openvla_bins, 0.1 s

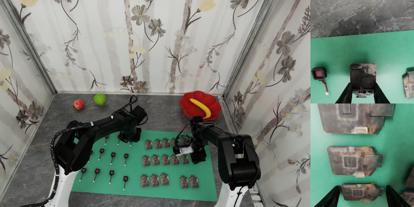R 199 270 921, -4 68 74, -12 -73 67, 69. L -125 189 956, -2 50 87, 99 13 -5, 33. Camera 874, 4 -67 -74

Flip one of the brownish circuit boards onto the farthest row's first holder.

128 128 128 128 128 128 185 128 128 128 128 128 128 60
